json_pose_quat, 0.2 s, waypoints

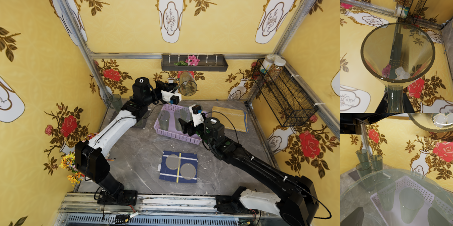R 326 -40 307, 80 56 -20, 57 -82 0, 80. L 431 25 414, 62 -78 -6, -22 -10 -97, 13. Camera -120 16 883, 63 4 -78, 6 -100 -1
{"right": {"position": [0.326, -0.040, 0.307], "rotation": [0.191, -0.740, -0.233, -0.602], "gripper": 0.080}, "left": {"position": [0.431, 0.025, 0.414], "rotation": [0.146, -0.319, 0.654, -0.670], "gripper": 0.013}}

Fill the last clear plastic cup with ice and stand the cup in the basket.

{"right": {"rotation": [0.191, -0.741, -0.235, -0.599], "gripper": 0.079}, "left": {"position": [0.402, 0.028, 0.413], "rotation": [0.192, -0.273, 0.646, -0.687], "gripper": 0.000}}
